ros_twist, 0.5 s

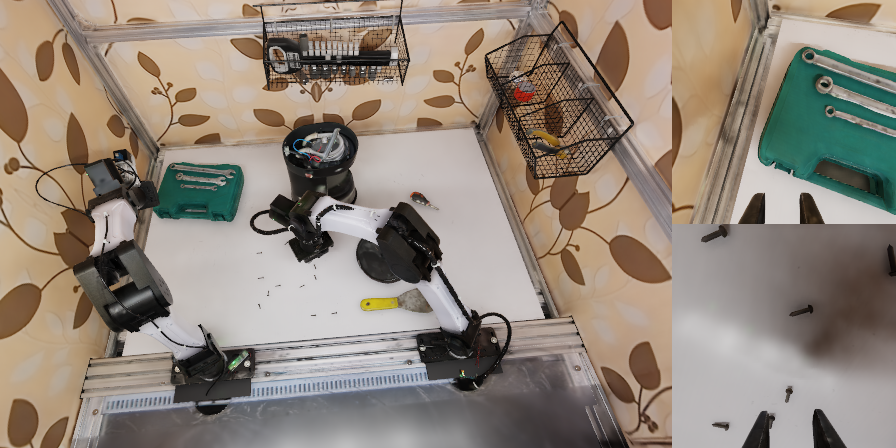R 260 46 45, 2 3 -100, 42 -91 -2, 25. L 424 474 173, 69 13 -71, 18 -98 -1, 19. Camera -190 -1 956, 52 -2 -86, -8 -100 -2

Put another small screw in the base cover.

right_twist: {linear: {x: 0.000, y: 0.000, z: -0.024}, angular: {x: -0.01, y: 0.00, z: 0.00}}
right_gripper: {position: 0.026}
left_twist: {linear: {x: 0.000, y: 0.000, z: 0.000}, angular: {x: 0.00, y: 0.00, z: 0.00}}
left_gripper: {position: 0.019}
